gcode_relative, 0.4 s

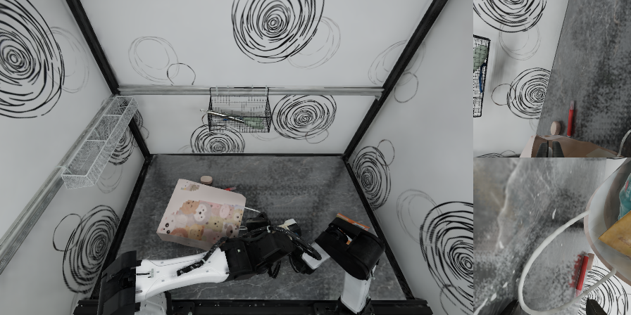R 255 -8 31, 39 82 -43, 20 38 90, 50. L 243 -25 256, 90 -20 -38, -43 -25 -87, 4. Camera -75 64 892, 67 0 -74, 0 -100 1

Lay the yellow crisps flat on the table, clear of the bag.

T1 G91 G1 X0.0 Y0.0 Z0.0 A0.0 B0.0 C0.0 S49.9
T2 G91 G1 X0.0 Y0.0 Z0.0 A0.0 B0.1 C0.0 S0.0
